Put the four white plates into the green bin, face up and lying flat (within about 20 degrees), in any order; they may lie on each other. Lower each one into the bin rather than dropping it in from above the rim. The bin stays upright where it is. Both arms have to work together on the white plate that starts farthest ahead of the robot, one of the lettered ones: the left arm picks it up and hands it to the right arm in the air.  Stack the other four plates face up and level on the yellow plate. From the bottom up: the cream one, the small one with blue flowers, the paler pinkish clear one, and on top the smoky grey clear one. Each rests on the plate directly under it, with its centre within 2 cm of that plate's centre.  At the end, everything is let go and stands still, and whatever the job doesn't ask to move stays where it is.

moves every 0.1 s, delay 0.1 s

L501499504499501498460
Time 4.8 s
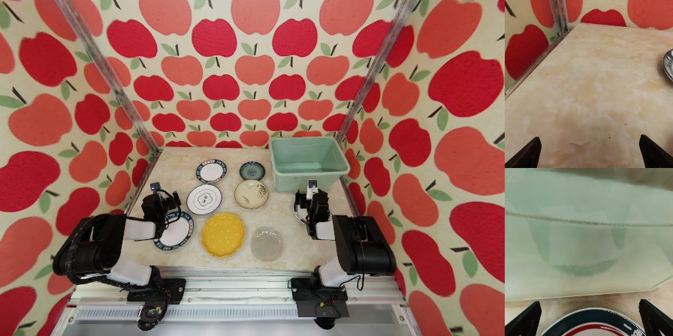C551 R570681363511536593599485495094 L393684361473543586595500530093

L502499508498502497460
L505496517496505493460
L507491525496506491472
L510490533493509486481
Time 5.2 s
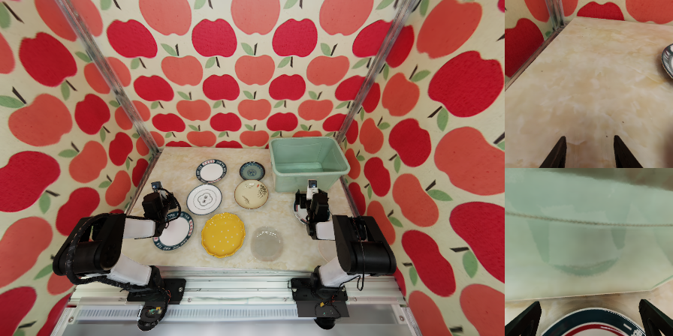C551 R570681363511536593599485495094 L395684364478547585596497527032

L514495534490511482495
L517500534486513479500
L520507530483514477500
L522510526481514477500
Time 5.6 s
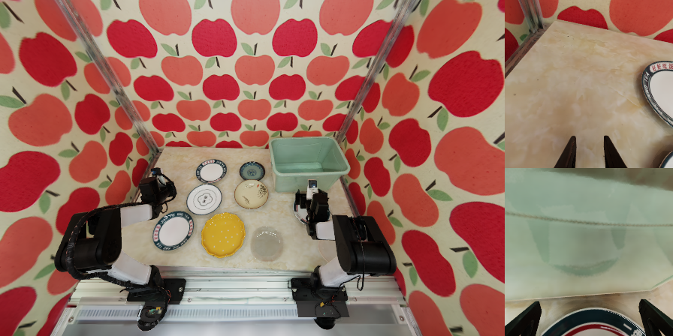C551 R570681363511536593599485495094 L398679379497556582597481516027

L523509523481514476500
L524507521481515476500
L524505519481515476500
L524504517481514475500
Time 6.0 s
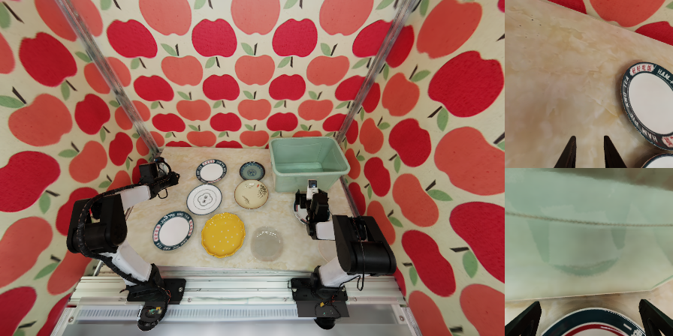C551 R570681363511536593599485495094 L402679388518565574594466508027

L524504515481514475500
L524504513481514474500
L524504510481513475500
L519504502485510480500
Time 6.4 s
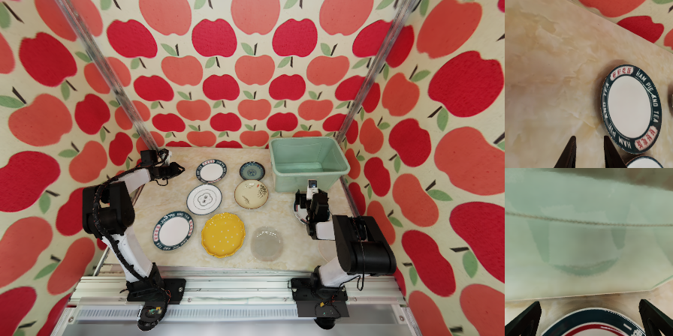C551 R570681363511536593599485495094 L407678397540569560585448503027

L519504498485509481500
L517504498486509481500
L515503503488508482500
L511503498491506486500
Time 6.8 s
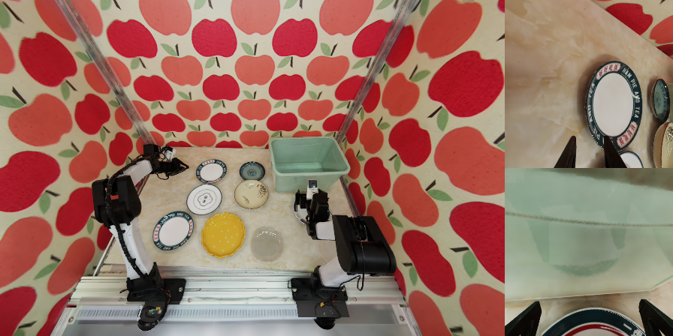C551 R570681363511536593599485495094 L411679401555567550577436503027

L510504495491506487500
L509503496492506488500
L507503500493506488500
L507505498493506488500
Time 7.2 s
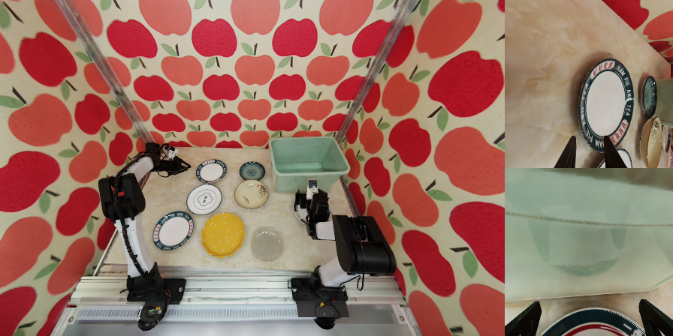C551 R570681363511536593599485495094 L413681402563565542570429505027

L508505497492506488500
L507504496493505489500
L506502495494504490500
L505501493496503492500
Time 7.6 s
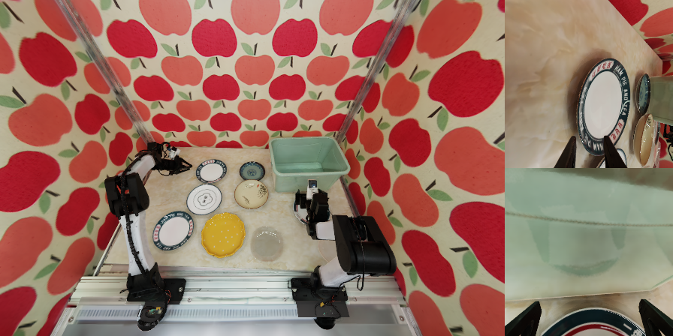C551 R570681363511536593599485495094 L414682403568563538566425506027

L504499494497503493500
L503499495498502495500
L502499496498502495500
L501500496498502495500
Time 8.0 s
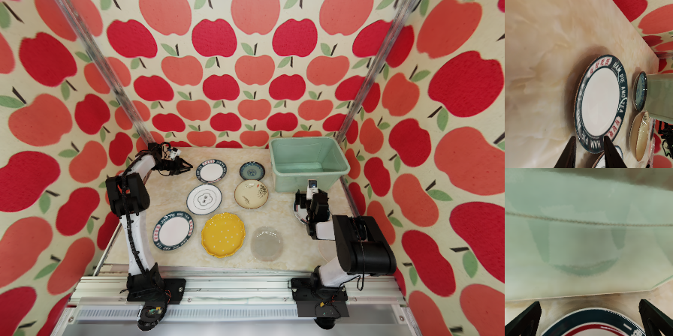C551 R570681363511536593599485495094 L415682402570561536564423506027

L501500497499501496500
L501500498
L502500498
L502501498
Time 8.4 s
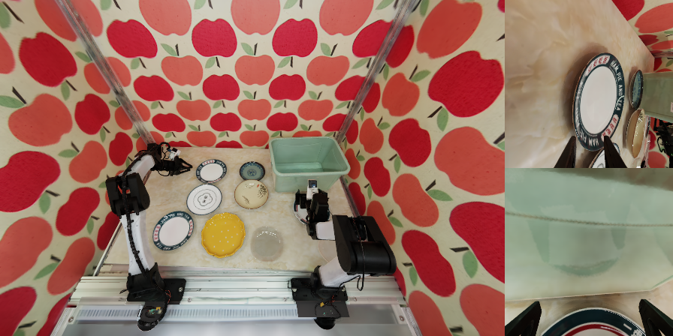C551 R570681363511536593599485495094 L415682402572560535562422506027

L501501499
L501502499
L500502499
L501502499
L501502499
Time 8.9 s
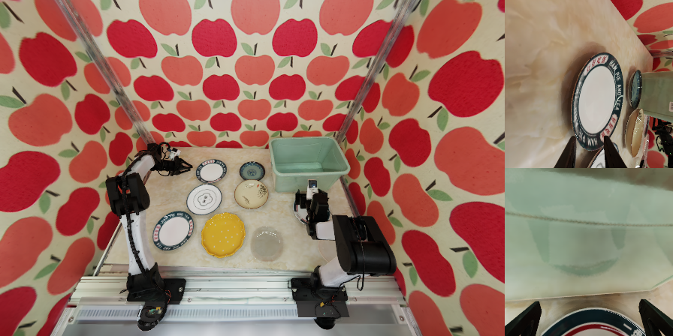C551 R570681363511536593599485495094 L415682401572559535561421506027

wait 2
L500498501
hold
L501497500500498501500
L501495500500496501500
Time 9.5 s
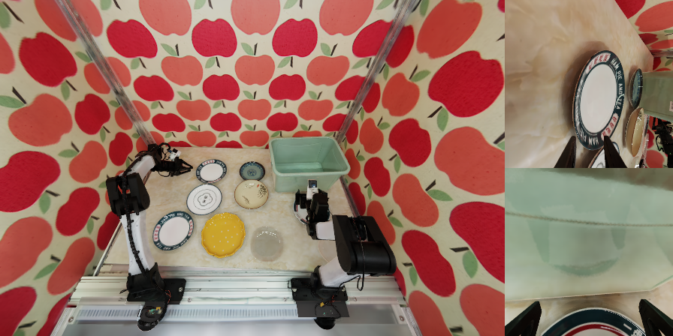C551 R570681363511536593599485495094 L415684401573560534561421508027

L502490497500491501500
L502479498502487502500
L503468497505481503500
L503464500508478504500
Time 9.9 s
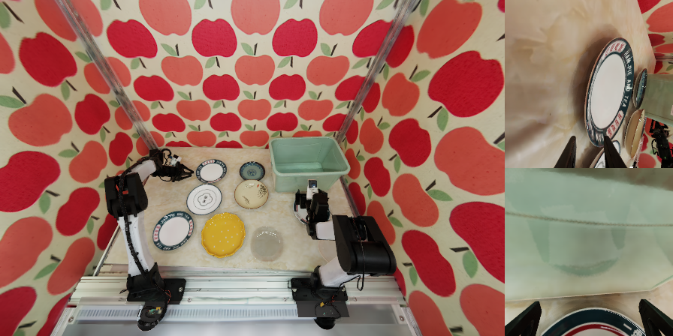C551 R570681363511536593599485495094 L417686395570561536558421519027

L501469504508480504500
L497477509508481503500
L494485511508483503500
L494490507506485503500
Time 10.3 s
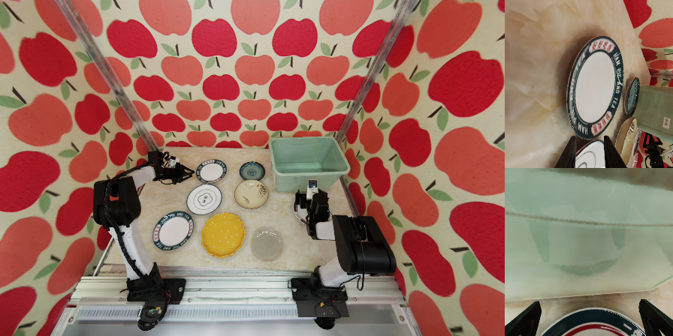C551 R570681363511536593599485495094 L420683391563561548555421527027

L494490508507487503500
L494487511508489504500
L494487511508490504500
L494485512508492504500
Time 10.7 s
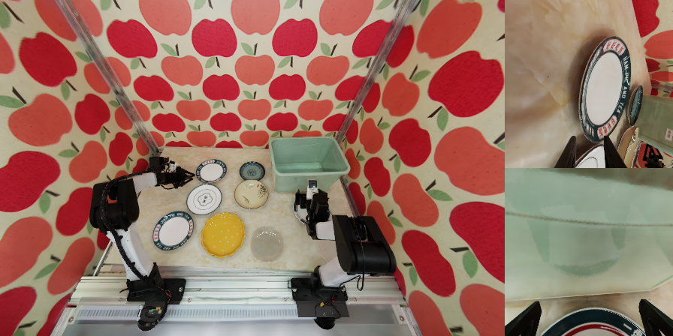C551 R570681363511536593599485495094 L420686390558562553553422533027

L494485511508492503500
L494486511508493503500
L495484510507494503500
L495482511507496503500
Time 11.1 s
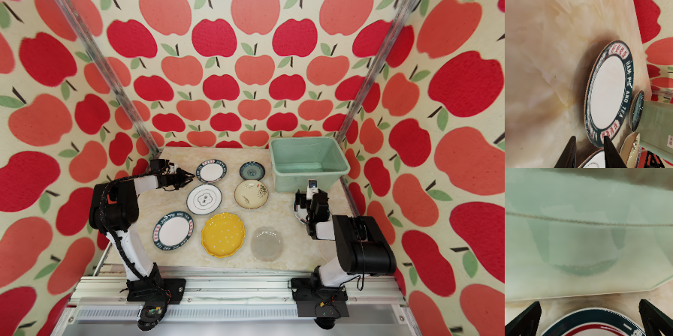C551 R570681363511536593599485495094 L419687389556561556552422534027

L495481511507496503500
L495481511507497503500
L495482510507497503500
L495482509506497503500
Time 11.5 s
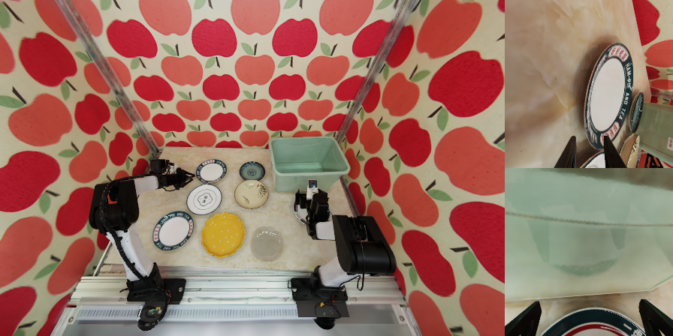C551 R570681363511536593599485495094 L419686391554561558552421533027

L496484508505498503500
L498490506504498502500
L499496504
L500500502
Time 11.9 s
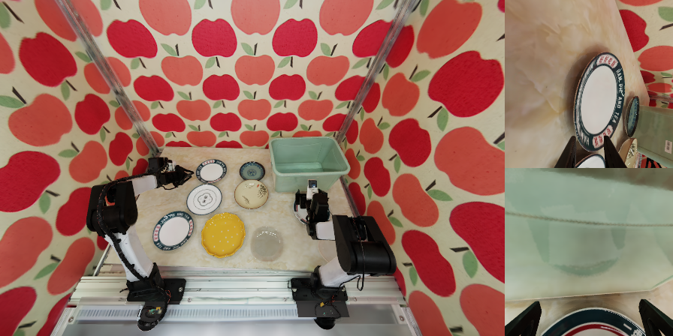C551 R570681363511536593599485495094 L418682392552559562553421531027

hold
hold
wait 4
L503510501
L506519502
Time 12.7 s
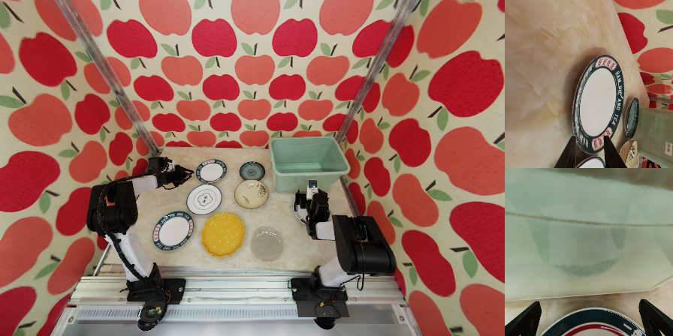C551 R570681363511536593599485495094 L418683393552559562553421531027

L509525504
L510531505
L510533506497500500500
L509530506497500500500
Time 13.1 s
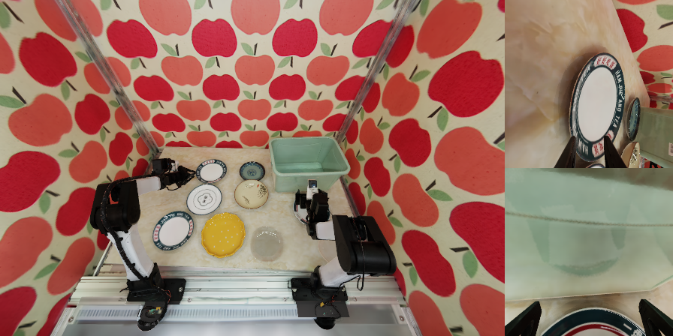C551 R570681363511536593599485495094 L422687394552558562553421529027

L508524507
L508519508
L507516507
L505513508
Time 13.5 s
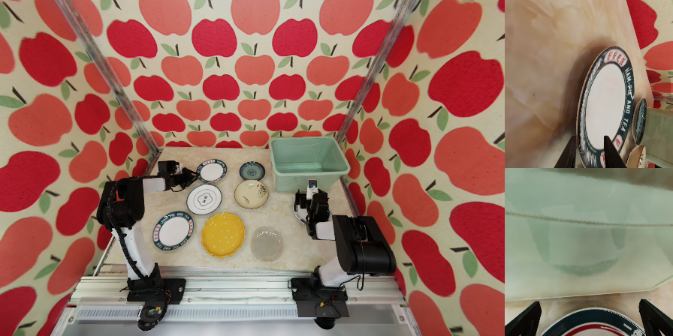C551 R570681363511536593599485495094 L425691395553559561553421530027

L502510508
L500509507
L499508507499499500474
L499508507499499500474
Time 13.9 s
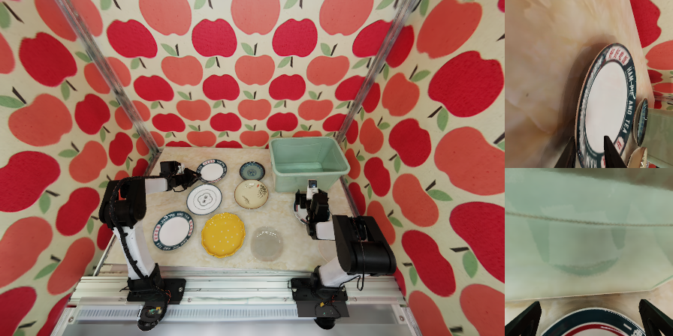C551 R570681363511536593599485495094 L426692395552559561553421530010

L500507507499499500490
L499510505
L499509503
L499509501
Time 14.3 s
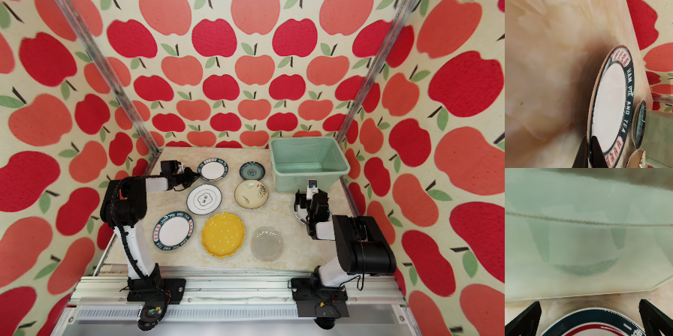C551 R570681363511536593599485495094 L426691397553558562552420530005

L498500498
L497491497
L497484498
L497478500
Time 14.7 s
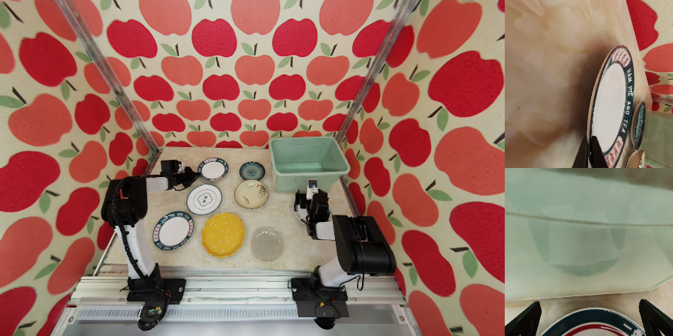C551 R570681363511536593599485495094 L426691397553559561552421531005

L497472500
L497466499
L498468499
L499470499504500500496
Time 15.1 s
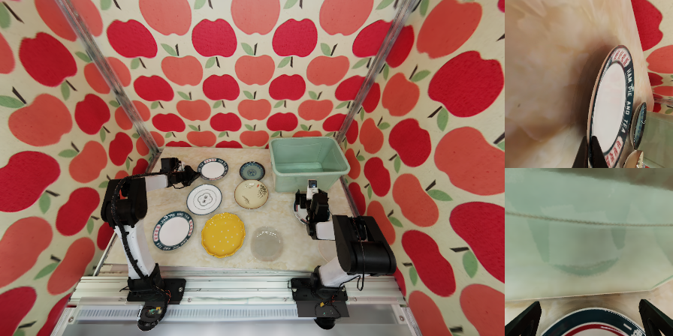C551 R570681363511536593599485495094 L426690397552562559553423535005

L500471501505501500496
L500472502506501499496
L500472502506501499496
L500471502506501499496
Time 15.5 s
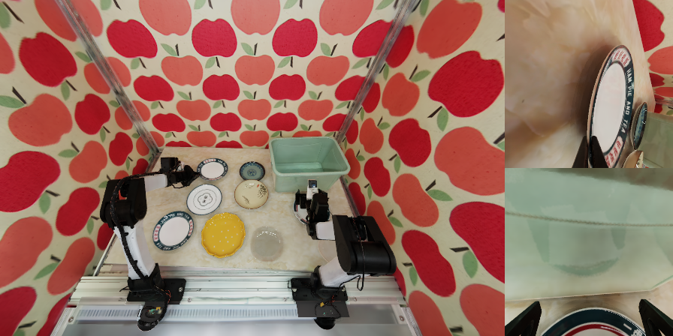C551 R570681363511536593599485495094 L426689397551563559553423536005

L501473502506502499496
L502477503505502499496
L502486502504502499496
L502495501
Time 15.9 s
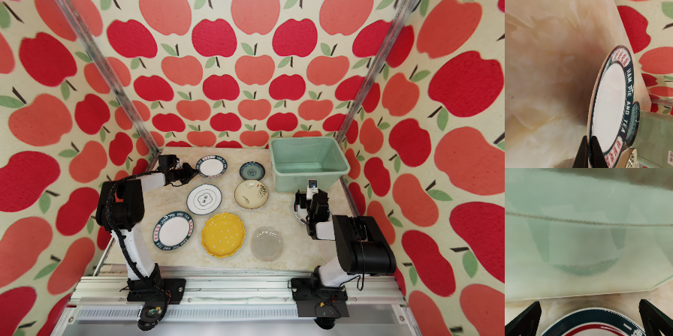C551 R570681363511536593599485495094 L426683397551560561553422532005

L502499501
hold
hold
hold
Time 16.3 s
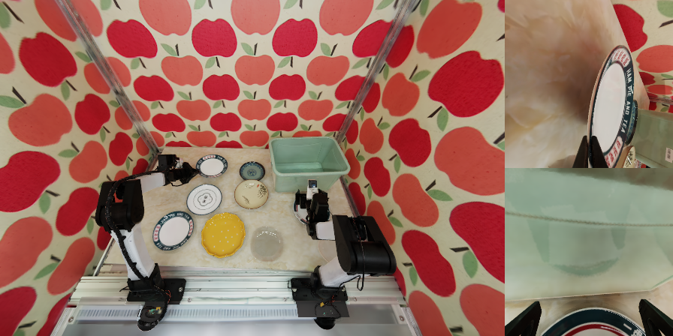C551 R570681363511536593599485495094 L426683397552560561553421531005

hold
L499500502
L499500502
L499500502
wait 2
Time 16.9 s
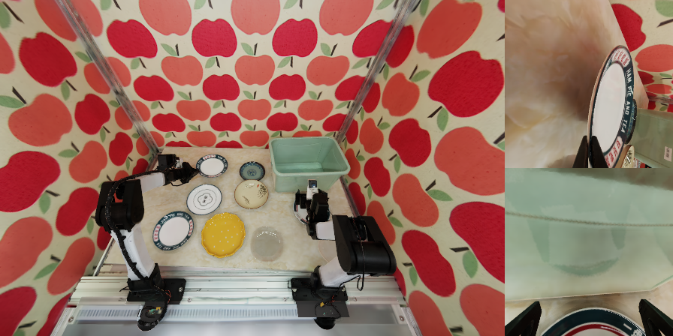C551 R570681363511536593599485495094 L426682397553559561553421531005

L499502500
hold
R496498499500499499460 L502500500
R491497498499498497460 L504498500500502500496
R483493495498497494462 L508494500500504499496
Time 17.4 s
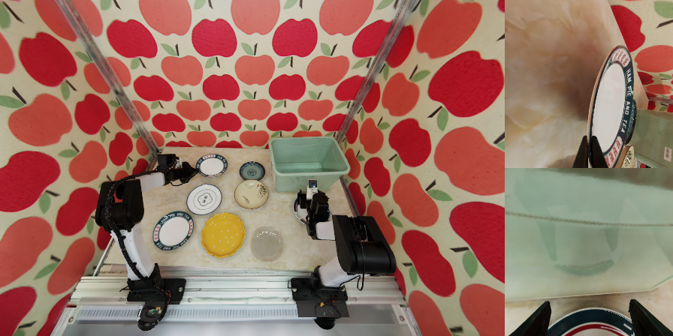C551 R569681363510536593599484495055 L426682397552559561553421531004

R477488493498496492482 L512490499500506499496
R471483490498494488490 L517489496498508499496
R469484488496494485500 L521491493497509499496
R468487486495494483500 L524493490496510498496
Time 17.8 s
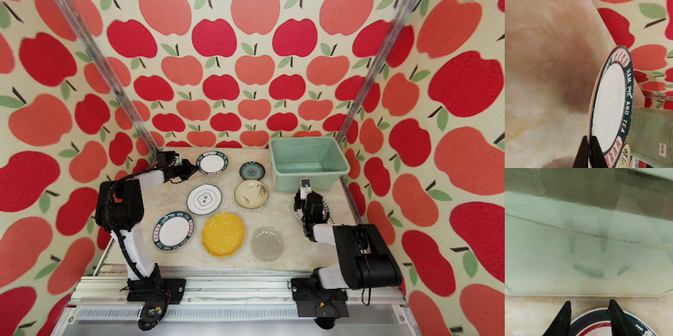C551 R557676361504536593597474506037 L428676399556556560554420524004

R468487486494494482500 L527493488495511498496
R469485488495495481500 L527494487495511498496
R469482490496495481500 L526493488495511498496
R469481490496494481500 L525495487495511498496
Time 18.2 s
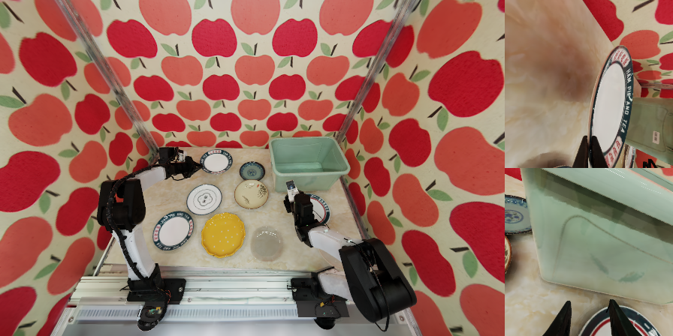C551 R545672357500539592591461516037 L434673399562556555555419520004

R470482490496494481500 L525495487495511498496
R469482491496494480500 L526497486494511499496
R468482493497494480500 L526499486494511499496
R468482495497493480500 L527500485493511498496
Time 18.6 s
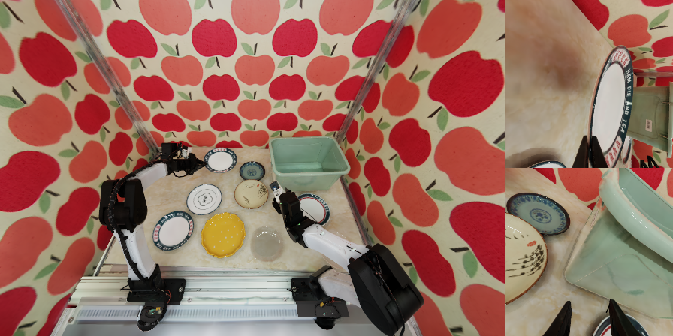C551 R530666354496543590579446529037 L441666398568554550557419512004

R468483497497493479500 L526503484493511498496
R467486500497493479500 L525505484492511498496
R466489501497493479500 L525506484492511498496
R466490502497493479500 L525506484492511498496
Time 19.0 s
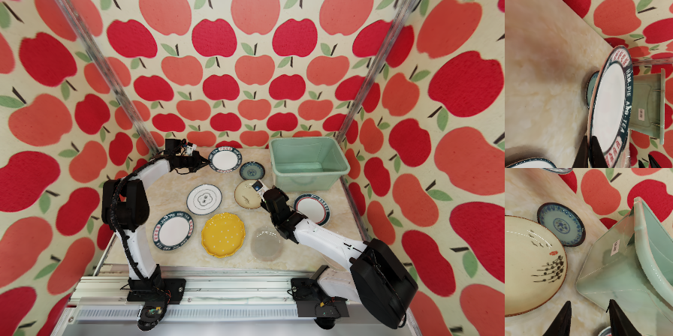C551 R519662354493545589566435538037 L447663397572554544557418507004

R466489503497493479500 L526506483492511498496
R465488505498492480500 L526505483492511498496
R464488505498492480500 L526505483492511498496
R464490504498492480500 L525505482492511498496
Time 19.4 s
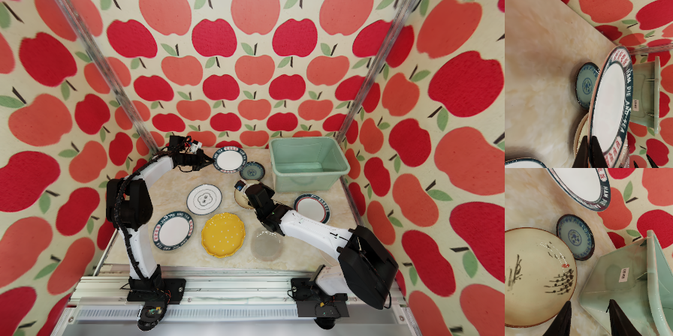C551 R505658355491548587550426546037 L453660395576553537556417501004

R463491504498491480500 L525505482491511499496
R465492504499492480500 L523506482491510499496
R470493503499493481500 L520508483491509499496
R478495502499495484500 L516511483491507499496
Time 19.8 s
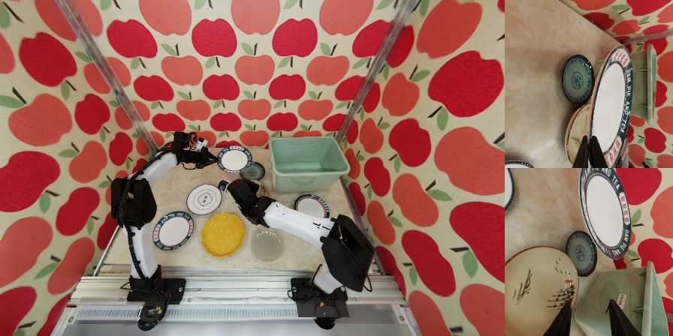C551 R491655357489551585533421551037 L459656394579552531556417496004

R483496501499496486500 L513512484491506499496
R487496501500497488500 L512512485491506499496
R488496501500497489500 L511511486491505499496
R491497501500498491500 L510511487492505499496
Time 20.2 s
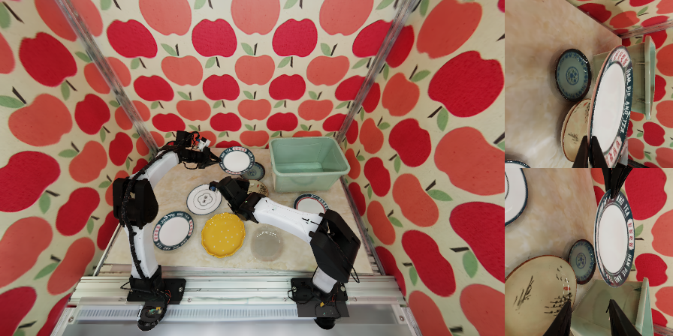C551 R485654358489553584521418554037 L462655392581552528556417494004

R493496501500498492500 L509512487492504499496
R493496501500499493500 L509513488492504499496
R493496501501499493500 L509513489492504499496
R492497500501499494500 L509513489492504498496
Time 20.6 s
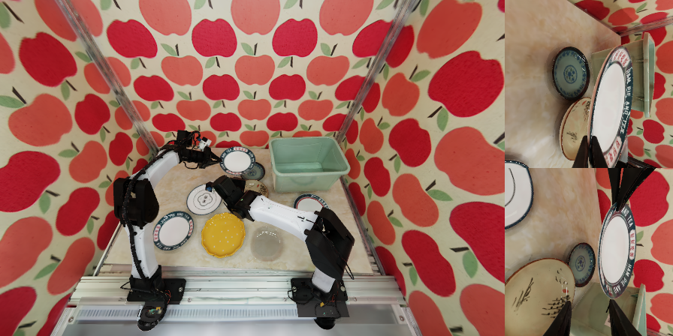C551 R482654358489554584517418555037 L462655392581552527556417494004

R493497500501499494500 L508512489492503498496
R494496501501499494500 L507513489492503499496
R496496501501500495500 L507513489492502499496
R499496501501501496500 L507513489492502499496
